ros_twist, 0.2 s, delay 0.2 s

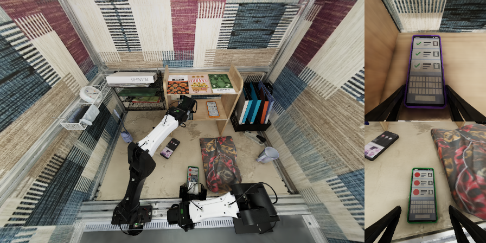R 109 -22 53, 72 -15 -67, -16 -99 5, 89. L 504 15 223, 73 -2 -68, -3 -100 0, 70. Camera -24 37 799, 63 -2 -78, -5 -100 -1

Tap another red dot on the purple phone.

right_twist: {linear: {x: 0.002, y: 0.004, z: -0.035}, angular: {x: 0.01, y: -0.01, z: 0.00}}
right_gripper: {position: 0.089}
left_twist: {linear: {x: -0.001, y: 0.000, z: 0.003}, angular: {x: 0.01, y: 0.01, z: 0.00}}
left_gripper: {position: 0.067}
